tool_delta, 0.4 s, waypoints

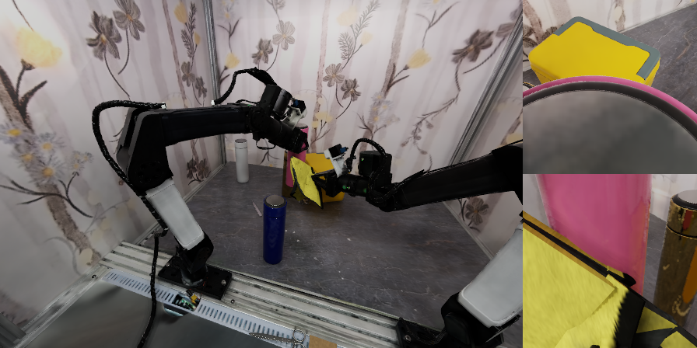R 183 329 578, -69 21 70, 72 2 70, 9. L 123 229 632, 64 50 59, 67 1 -74, 63. Camera 536, 0 48 88, 100 0 0

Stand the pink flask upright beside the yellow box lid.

R488496503502506498491 L493501500500497500459
